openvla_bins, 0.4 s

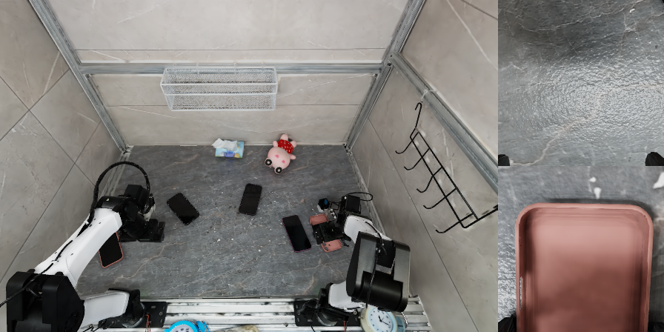R 300 258 922, -9 36 93, 97 -20 17, 86. L -348 249 818, -1 58 81, 100 0 1, 91. Camera 888, 0 -64 -77

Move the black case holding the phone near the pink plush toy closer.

127 114 104 122 132 134 255 172 114 141 139 136 133 255
